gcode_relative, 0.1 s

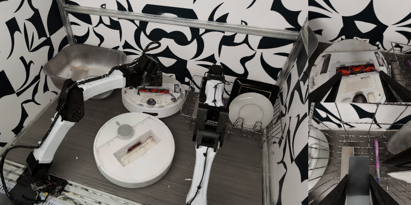R 575 -274 122, 51 0 -86, 3 -100 2, 44. L 568 21 186, 80 -2 -60, 9 -98 16, 82. Camera -285 -271 892, 68 23 -69, 31 -95 0

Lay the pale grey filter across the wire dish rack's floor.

T1 G91 G1 X4.1 Y-3.3 Z-11.0 A0.1 B0.3 C-0.2 S33.5
T2 G91 G1 X0.9 Y-1.9 Z-2.3 A0.7 B-0.1 C0.1 S82.9
